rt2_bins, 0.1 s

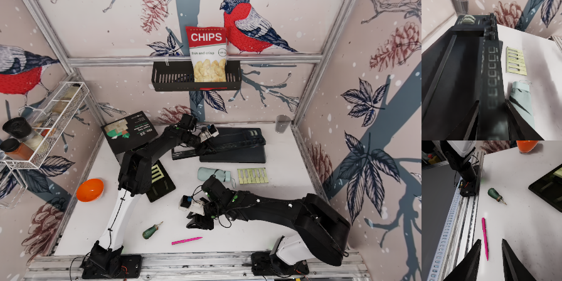R 129 23 104, -13 76 -63, 98 -1 -21, 31. L 475 -72 96, 2 -80 -60, -97 -16 18, 36. Camera -131 -52 874, 65 -1 -76, -2 -100 0

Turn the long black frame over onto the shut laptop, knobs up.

0 124 131 126 122 122 134 170 129 129 121 130 124 125 199
